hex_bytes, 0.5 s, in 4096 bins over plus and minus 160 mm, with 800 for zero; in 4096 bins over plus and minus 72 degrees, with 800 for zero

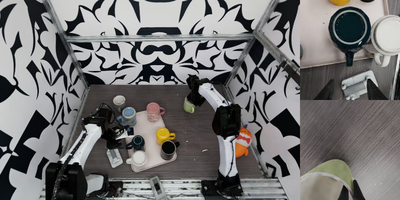R 307 798 603, 24 95 20, 71 -3 -71, 9. L -154 777 323, 41 91 3, 14 -3 -99, 55. Camera 893, 0 78 62, 100 0 0

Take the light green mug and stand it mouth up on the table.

7C08008CD7EB7FF7FAFFF8177C3A8483381E81B686
